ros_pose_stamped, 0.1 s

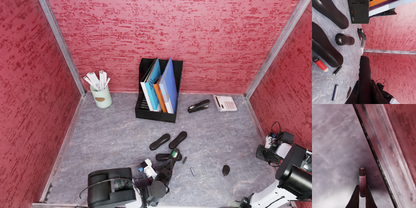R 282 -509 15, 34 -16 -93, -42 -91 0, 9. L 205 2 109, 88 -46 -13, 12 -6 99, 20. Camera -111 81 910, 65 -1 -76, -1 -100 1
right_pose: {position: {x: 0.2825, y: -0.5091, z: 0.0153}, orientation: {x: 0.958, y: -0.214, z: 0.186, w: 0.041}}
right_gripper: {position: 0.0095}
left_pose: {position: {x: 0.2045, y: 0.0024, z: 0.1091}, orientation: {x: 0.644, y: 0.388, z: 0.340, w: 0.565}}
left_gripper: {position: 0.0202}

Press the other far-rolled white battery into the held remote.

right_pose: {position: {x: 0.2825, y: -0.5091, z: 0.0178}, orientation: {x: 0.958, y: -0.214, z: 0.186, w: 0.041}}
right_gripper: {position: 0.0000}
left_pose: {position: {x: 0.2045, y: 0.0024, z: 0.1090}, orientation: {x: 0.644, y: 0.389, z: 0.340, w: 0.565}}
left_gripper: {position: 0.0000}
